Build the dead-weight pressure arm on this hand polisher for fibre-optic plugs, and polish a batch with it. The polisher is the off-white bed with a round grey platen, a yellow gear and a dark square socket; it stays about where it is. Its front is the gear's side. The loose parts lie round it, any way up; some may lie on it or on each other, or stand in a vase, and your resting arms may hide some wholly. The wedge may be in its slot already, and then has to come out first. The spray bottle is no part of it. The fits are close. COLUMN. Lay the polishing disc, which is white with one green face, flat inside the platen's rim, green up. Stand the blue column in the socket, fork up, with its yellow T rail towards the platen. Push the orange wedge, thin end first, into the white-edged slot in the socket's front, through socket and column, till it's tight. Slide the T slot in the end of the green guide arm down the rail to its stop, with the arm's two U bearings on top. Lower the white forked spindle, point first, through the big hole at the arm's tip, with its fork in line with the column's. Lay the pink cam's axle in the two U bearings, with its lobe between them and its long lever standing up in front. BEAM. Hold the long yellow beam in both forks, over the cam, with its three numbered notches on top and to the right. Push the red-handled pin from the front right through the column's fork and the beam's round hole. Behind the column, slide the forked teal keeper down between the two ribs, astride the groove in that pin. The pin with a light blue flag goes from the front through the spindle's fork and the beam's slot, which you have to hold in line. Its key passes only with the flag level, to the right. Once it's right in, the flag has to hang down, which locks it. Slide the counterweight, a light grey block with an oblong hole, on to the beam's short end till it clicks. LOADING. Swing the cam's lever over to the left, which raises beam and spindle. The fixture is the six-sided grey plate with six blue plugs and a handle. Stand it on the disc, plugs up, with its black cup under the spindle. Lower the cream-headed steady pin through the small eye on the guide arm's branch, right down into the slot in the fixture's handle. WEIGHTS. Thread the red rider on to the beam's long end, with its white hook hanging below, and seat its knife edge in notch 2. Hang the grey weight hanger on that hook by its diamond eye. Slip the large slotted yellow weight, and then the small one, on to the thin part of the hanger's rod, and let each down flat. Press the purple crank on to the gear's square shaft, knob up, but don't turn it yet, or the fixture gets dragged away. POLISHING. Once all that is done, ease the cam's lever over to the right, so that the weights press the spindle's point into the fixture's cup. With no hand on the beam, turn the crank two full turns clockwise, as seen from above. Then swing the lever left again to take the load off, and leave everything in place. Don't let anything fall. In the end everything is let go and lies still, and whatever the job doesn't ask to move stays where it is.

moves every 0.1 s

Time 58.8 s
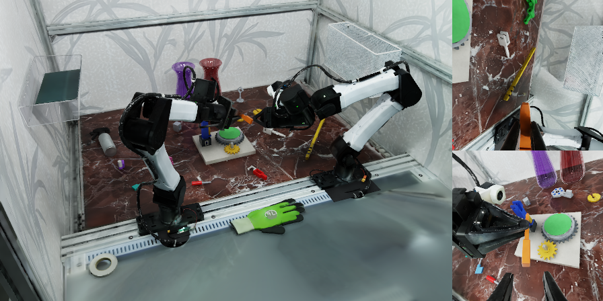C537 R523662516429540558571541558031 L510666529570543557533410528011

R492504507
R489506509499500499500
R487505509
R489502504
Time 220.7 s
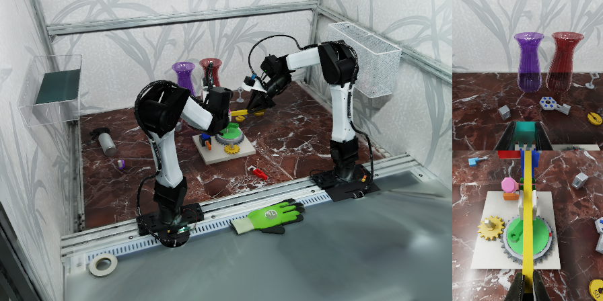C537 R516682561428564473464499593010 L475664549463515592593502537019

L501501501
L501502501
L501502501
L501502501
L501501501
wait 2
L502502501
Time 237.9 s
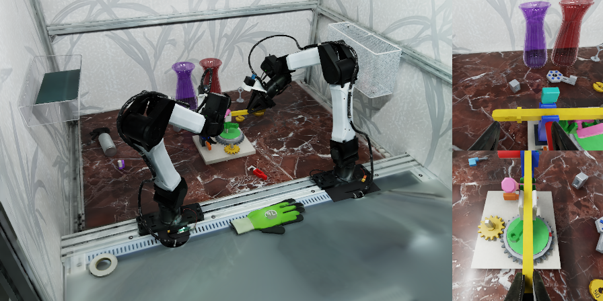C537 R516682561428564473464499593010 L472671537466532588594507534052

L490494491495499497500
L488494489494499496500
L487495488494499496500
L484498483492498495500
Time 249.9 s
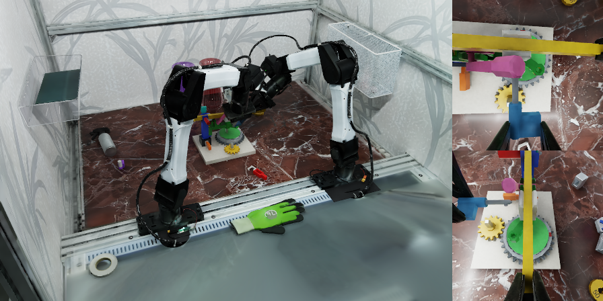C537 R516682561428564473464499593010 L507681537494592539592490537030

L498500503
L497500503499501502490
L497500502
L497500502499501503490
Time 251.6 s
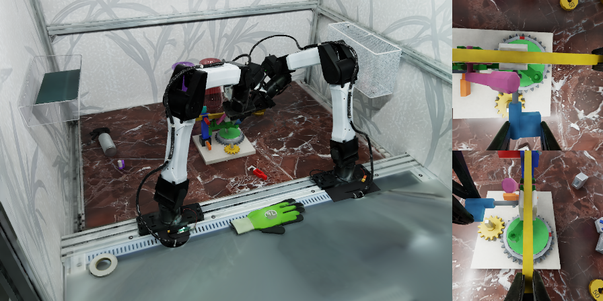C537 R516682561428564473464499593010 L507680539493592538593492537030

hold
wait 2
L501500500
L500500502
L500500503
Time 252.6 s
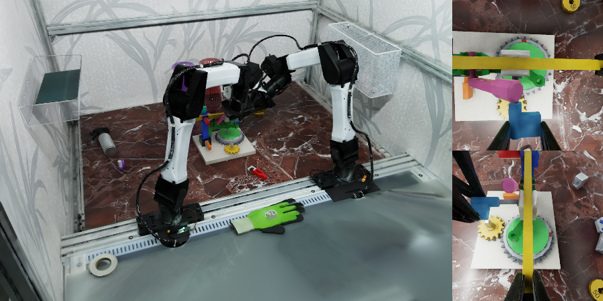C537 R516682561428564473464499593010 L506680541492592538593493536030

L500500505
L500500504
L501500503
L501500502
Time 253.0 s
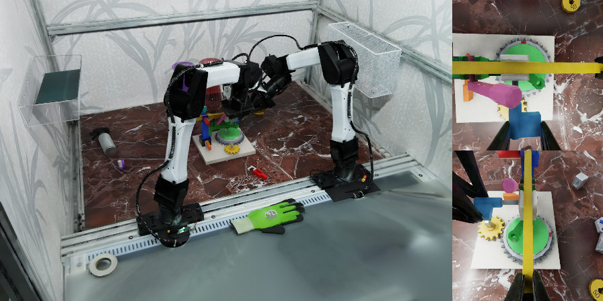C537 R516682561428564473464499593010 L505681541492593537593494536030

L501500502
L501500502
L501500502
L501500502
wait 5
R501501501500501501491
R502502502499502502491
R502502502
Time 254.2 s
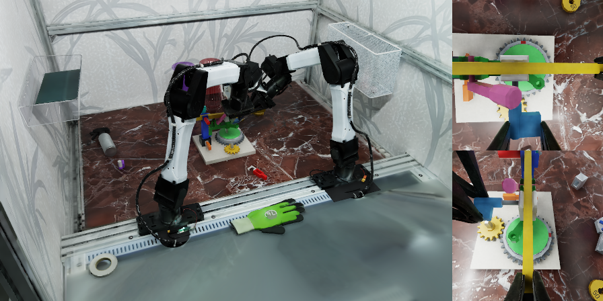C537 R516682561428564473464498593010 L505681541492593537593494536030

R502502501
hold
L501500500
L501500501
L500500502
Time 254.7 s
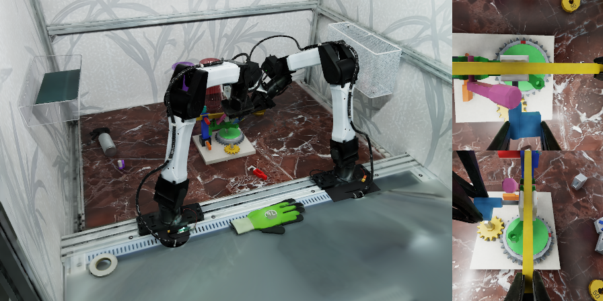C537 R516682561427563474464498593010 L505681541492593537593494536030

L500500503
L500500504
L499500505
L499500506
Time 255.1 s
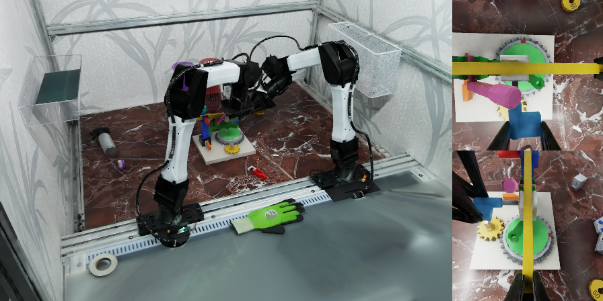C537 R517682561427563474465498593010 L505681541492593536593494536030

L499500506
L499500506
L499500506
L499500506
L499500506
L499500506
L499500506
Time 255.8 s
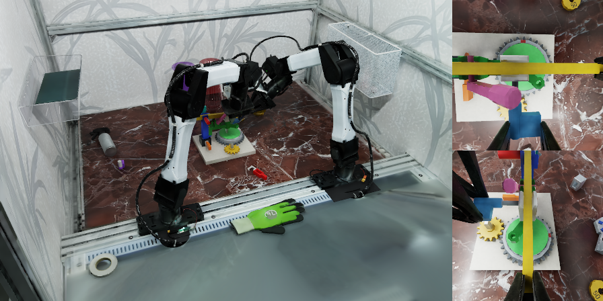C537 R517682561427562474465498594010 L505680541492593535593494535029

L500500506
L500500506
L499500505
L499500506
L500500505
L500500505
L501500502
R500502500 L502500499501500500490
R500502501500500501491 L502500498500501500490
R500502501 L502500498
R500502501 L502500498
R500502501 L501500499501501498490
R500502501 L501499500502501497490
R500502501 L501500501502500497490
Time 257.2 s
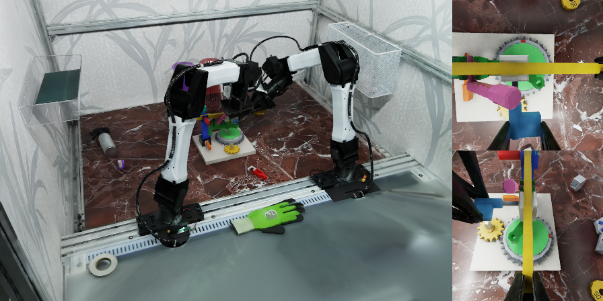C537 R517682561426562473465498594010 L505681541493593535593494535029

R500502501 L501499502502500497490
R500502501 L501500502500500501490
R500502501 L501500502499500504490
R500502501 L500500504499500504490
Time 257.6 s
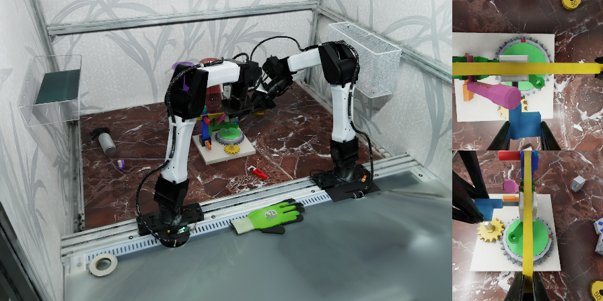C537 R517682561426561473465498594010 L505681541492593535594495535029

L499500505500500503490
L499500505502500501490
L499500506503500499490
L499500506503500499490
L499500506503500499490
L499500506503500499490
L499500506503500499490
L499500506503499499490
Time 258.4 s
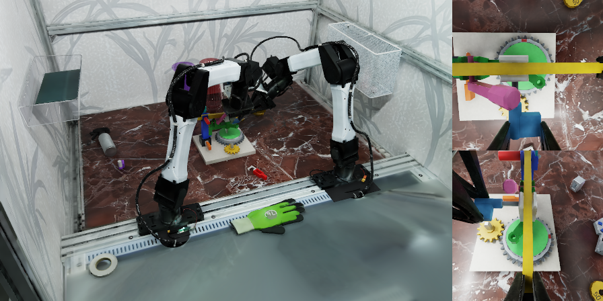C537 R516682561426561473465498594010 L505681541491594533594496535029

L499500506503499499490
L499500506503499498490
L499500506503499499490
L499500506503499499490
L499500506503499499490
L499500506503499499490
L499500506503499499490
L499500506503499499490
L501500502502500499490
L502500498500501500490
L502500498
L503500496
L504500494
L504500493
L505500492501500500490
L505500490
L505500489
L506500488
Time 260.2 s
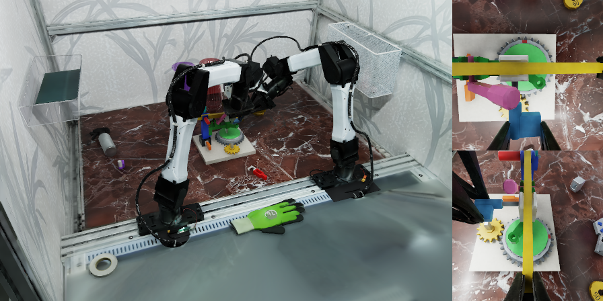C537 R516682561425561474465498594010 L505681542490593535594497535029

L506500486500500498490
L506500485
L506500484
L506499484
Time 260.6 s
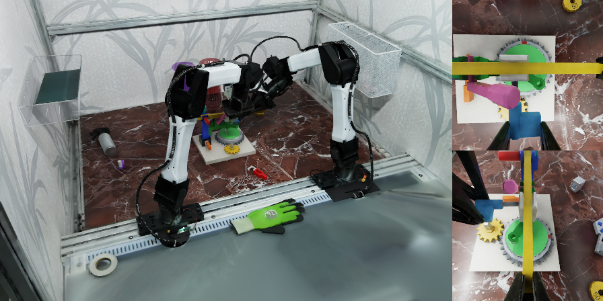C537 R516682561425561473465498594010 L505681542490593537593496535029

L505499484
L505499484498501498490
L505499484498501498490
L505499484497501498490
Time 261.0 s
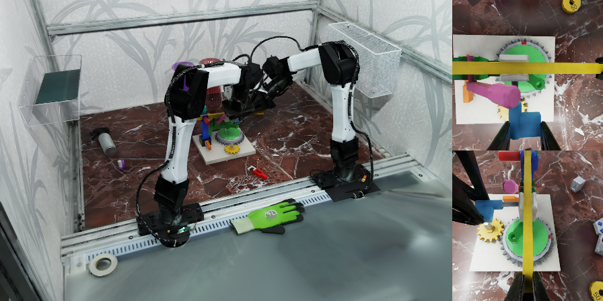C537 R517682561425561473465498594010 L506681541490592538593495536029

L505499485497501498490
L504498485496501499490
L503498486496501499490
L501499490497501499490
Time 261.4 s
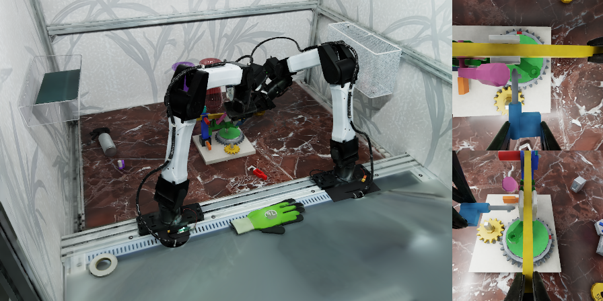C537 R516683561425560473465499594010 L509681538494593536594494533029

L495499497
R501499500 L492498500
R501499500 L492498503
R502498501 L493498504
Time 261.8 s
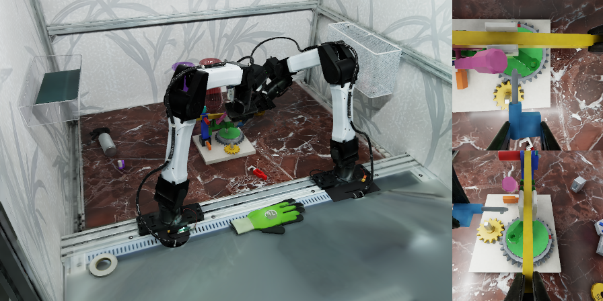C537 R516683561425560473465499594010 L509681536494594534594494533029

R502498501 L494498504
R501498500 L496498503
R501498500 L498498502
R501498500 L499498502
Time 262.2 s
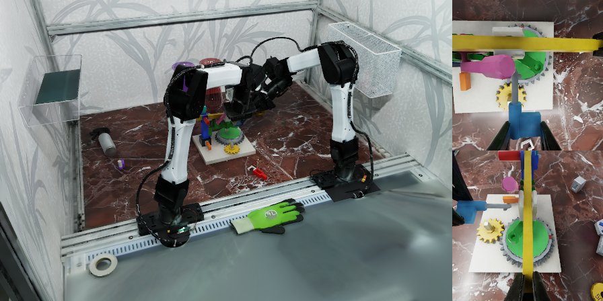C537 R516683561425560473465499594010 L508681537493594535594494534029

R501498501 L499499502
R501498500
R501498500
hold
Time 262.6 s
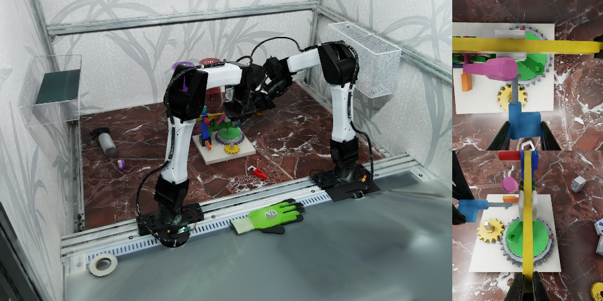C537 R516682561425561473465498594010 L507681537492593535594495534029

L500500502
L499499503
L499499503
L499499504
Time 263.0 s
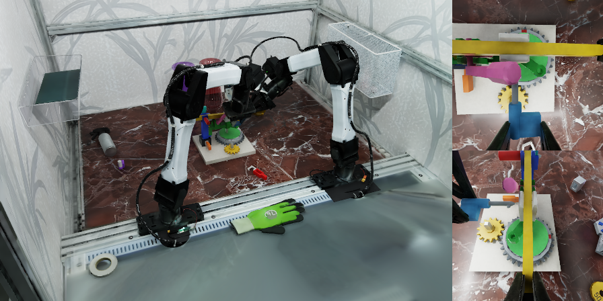C537 R516682561426561473465498594010 L507681538492593535594495535029

L501499504
L501499504
L501499505
L501499505
L502499506
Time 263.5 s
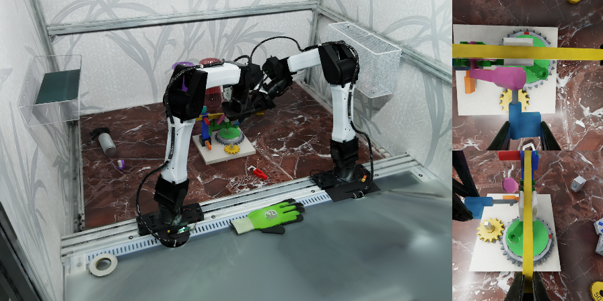C537 R516682561426561473465498594010 L506681538492593535593495536029

L503499505
L504499504
L504500504
L504500504
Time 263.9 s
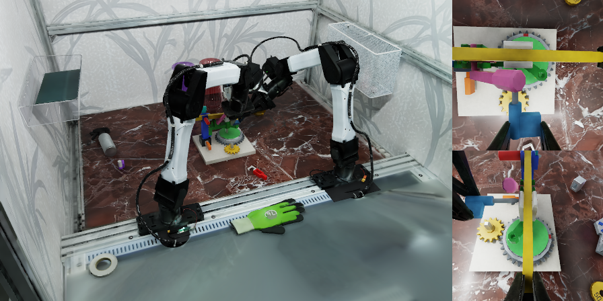C537 R516682561426561473465498594010 L506680539492593536593494536029

L503501503
L502504502
L502504502
L502504502
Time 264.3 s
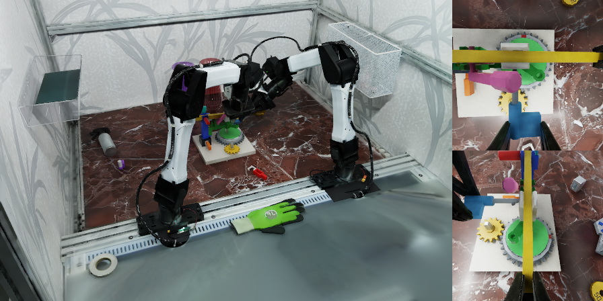C537 R516682561426561473465498594010 L506680539492593536594494534029

L502503501
L501503501
L501502500
L501502500
hold
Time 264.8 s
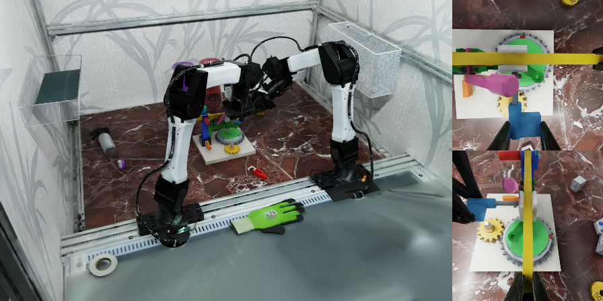C537 R516682561426561473465498594010 L506681540492593536594494534029

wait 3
L500500500
L500500501
L499500503
L498500503
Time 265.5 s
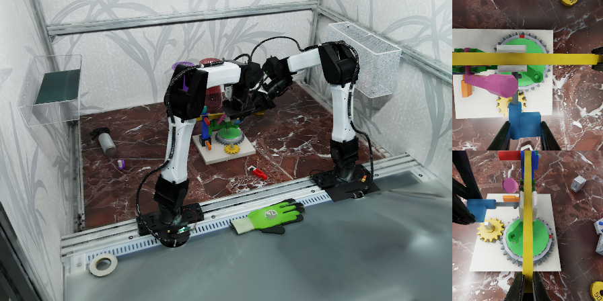C537 R516682561426561473465498594010 L507681540493593535594494534029

L498500505
L497500506
L497500506500499501490
L498500506
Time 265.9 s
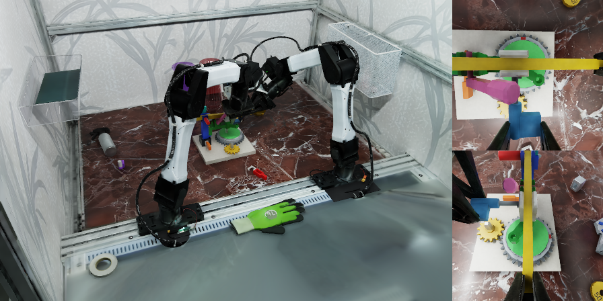C537 R516682561426561473465498594010 L506681541493594534593495535029

L499500505
L499500505
L499500505
L499500505
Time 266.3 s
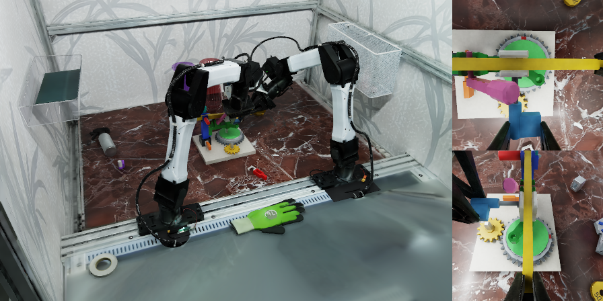C537 R516682561426561473465498594010 L506681541492594534594495535029

L499500505
L499500505
L499500505
L499500504
L499500504
L499500504
L499500504
L499500504
L500500503
L500500503
L500500503
L500500503
L500500503
L500500503
L500500503
L500500503
L501500501
L501500499500501500490
L501500500
hold
L500500501
L500500502500500500490
L500500503
L500500504
L500500504
L499500505
L499500505
L500500505
L500500505
L499499505
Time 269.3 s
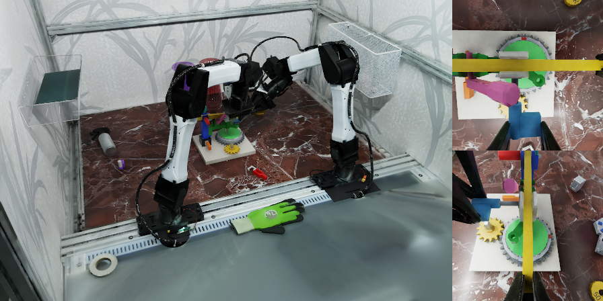C537 R516682561426561474465498594010 L506681541492594533594496535029

L499500505
L500500505
L500499505
L500499505
L499499505
L499499505
L500499505
L500499505
L499499505
L501499502500500498490
L502499499501501497490
L501500500501500497490
L501500501
L501500501499500501490
L501500502497500504490
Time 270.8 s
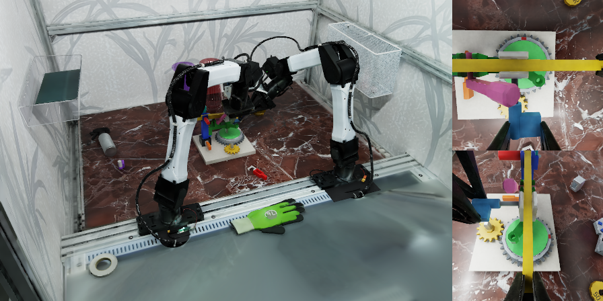C537 R516682561426561474465498594010 L506681541492594533594496535029

L500500503497500504490
L499500504498499503490
L499500505501499500490
L499500506502499498490
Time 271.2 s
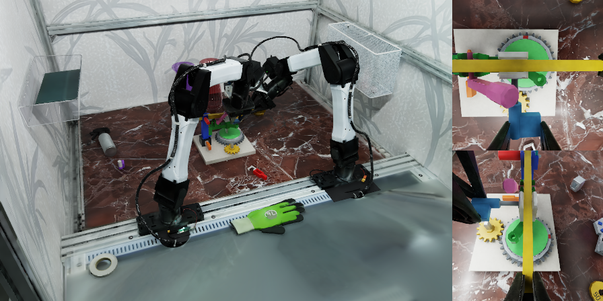C537 R516682561426561474465498594010 L506681541490595530594499535029

L499500506
L499500506
L499500505
L499500505
L499500505
L499500505
L499500505
L499500506
L499500505
L499500505
L499500505
L499500505
L499500505
L501500501501500499490
L502500498500501500490
L502500497
L503500496
L505500494
L505500492
L506500491500500499490
L507500490
L507500488
L508500487499501497490
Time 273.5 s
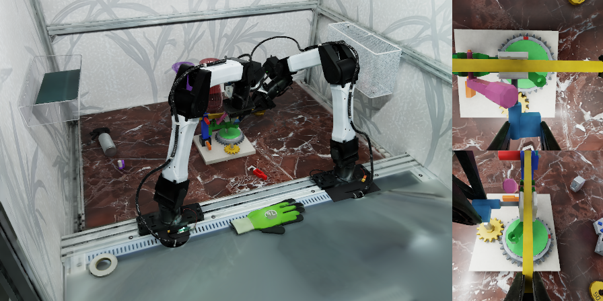C537 R516682561426561474465498594010 L506681541489594531593499536029

L508500485499501497490
L508499485498501497490
L508499485498501498490
L508499485497502498490
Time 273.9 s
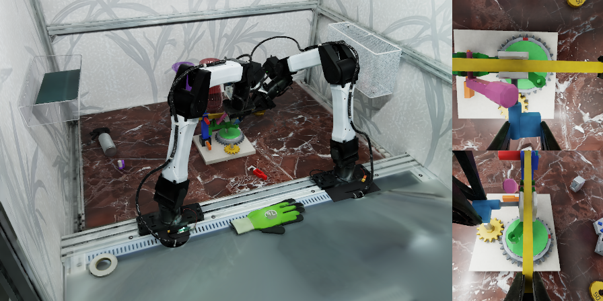C537 R516682561426561474465498594010 L506681541489594533593498537029

L508499485497502498490
L507499485497502498490
L508499485497502498490
L506499486497501498490
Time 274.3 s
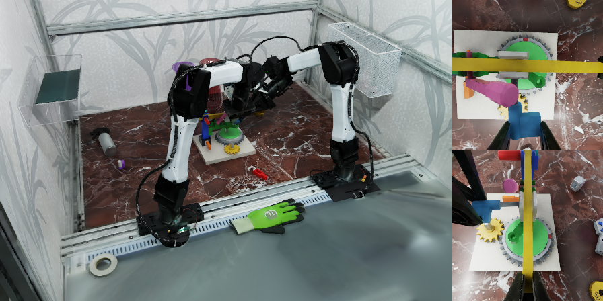C537 R516682561426561473465498594010 L506681541489593534593497538029

L505499487496502498490
L504498487496502498490
L504498488496502498490
L503498489496502499490
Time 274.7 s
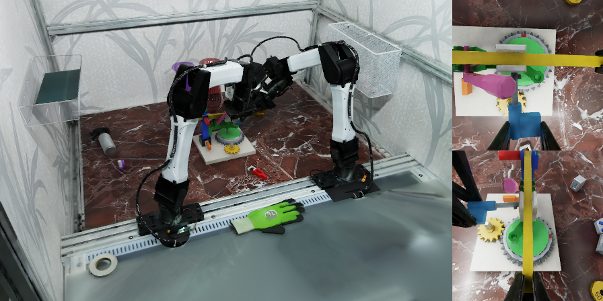C537 R517682561426561473465498594010 L508681539492594533593496536029

L501499492497501500490
L493499497
L489498500499498503490
L490498502500498503490
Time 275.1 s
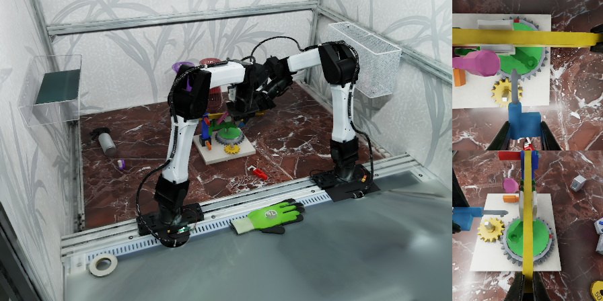C537 R517682561426561473465498594010 L510682537494595529594496534029

L492497503501498502490
L494497504
L497497504
L498497503
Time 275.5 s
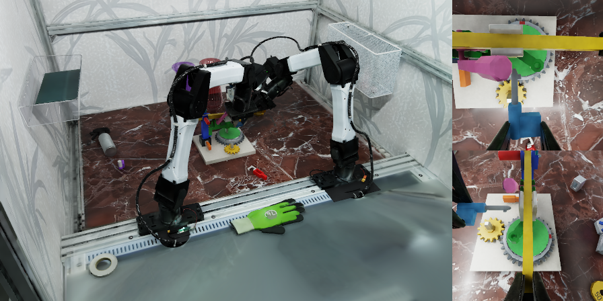C537 R517682561426561473465498594010 L508682537492595529593497535029

L499497503
L499498502
L500498502
L501499501
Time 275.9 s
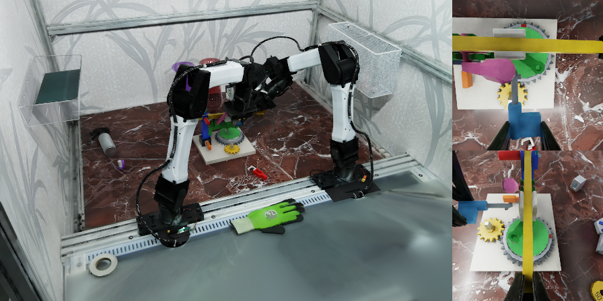C537 R517682561426561473465498594010 L508681537491595530593497536029

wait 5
R499498499500499498491 L500500501
R498496498501499497491 L499500500
R498496498501499497491 L498500501500501500490
R499496500 L497500501
R500497500 L496501501
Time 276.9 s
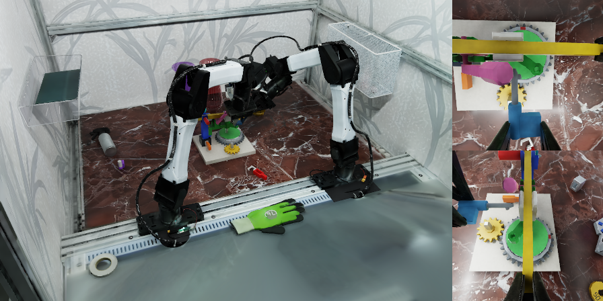C537 R516682561426562474465498594010 L508680538492595531593496536029

R501497500 L497502501
R501497499 L498502501
R501498499 L499502502
L499502502
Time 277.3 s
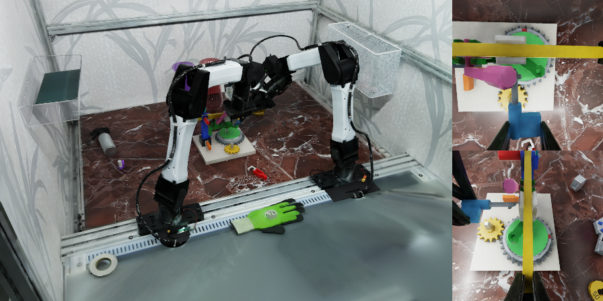C537 R516681561427563474465498594010 L507680538492595531593496536029

L499502503
L499502503
L499503503
L500504502
